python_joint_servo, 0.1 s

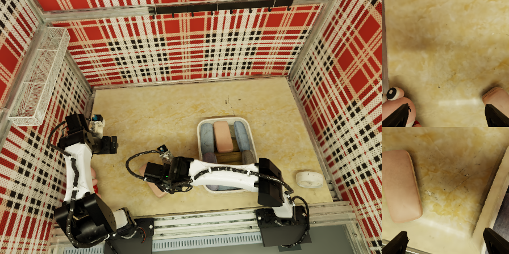R joints 75 117 106 -67 24 48, 171 103 149, 43 7 -90, 40 -91 12, 87. L joints 20 77 65 -55 9 20, 299 383 172, 41 -3 -91, -5 -100 1, 89. Camera -115 46 977, 51 -2 -86, -7 -100 -2
right.servo_j([1.317, 2.050, 1.844, -1.169, 0.424, 0.834])
right.gripper.move(0.087)
left.servo_j([0.346, 1.348, 1.139, -0.968, 0.162, 0.353])
left.gripper.move(0.089)

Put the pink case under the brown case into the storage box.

right.servo_j([1.323, 2.198, 2.030, -1.155, 0.327, 0.738])
right.gripper.move(0.092)
